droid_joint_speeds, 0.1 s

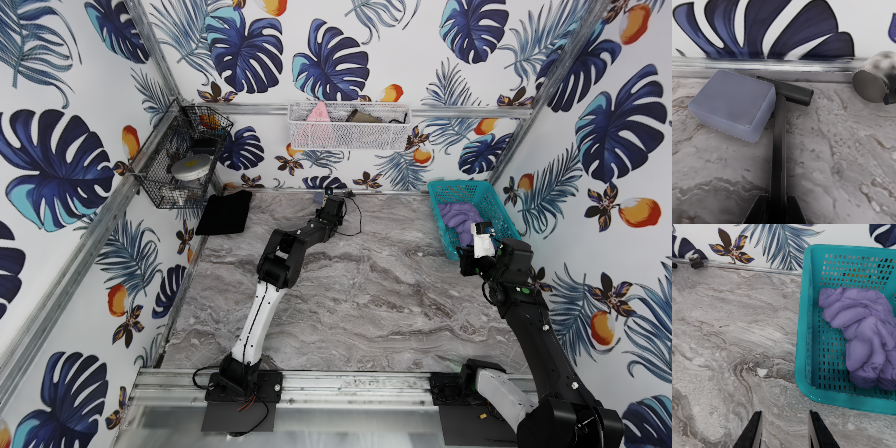R joints -8 55 40 -16 -15 -10, 330 -311 204, 86 12 -50, 15 -99 1, 27. L joints -24 147 110 2 -22 -15, 627 94 23, 84 4 -54, 4 -100 -1, 9. Camera -125 63 881, 63 0 -78, 1 -100 1

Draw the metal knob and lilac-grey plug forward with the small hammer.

[0.00, 0.00, 0.00, 0.00, 0.00, 0.00, 0.70, 0.10, -0.47, -0.90, 0.44, 0.08, 0.06, 1.00]
